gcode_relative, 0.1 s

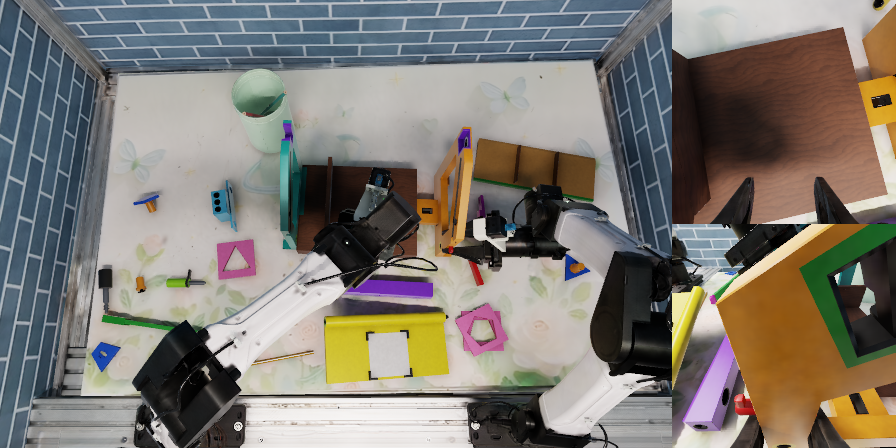R 328 -181 80, 5 97 -23, 100 -6 0, 28. L 361 -30 93, 48 -14 -87, -27 -96 1, 43. Camera 154 18 868, 26 2 -97, -1 -100 -2

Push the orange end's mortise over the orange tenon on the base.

T1 G91 G1 X0.1 Y2.3 Z0.1 A0.0 B0.0 C0.0 S0.0
T2 G91 G1 X0.0 Y0.0 Z0.0 A0.0 B0.0 C0.0 S44.1
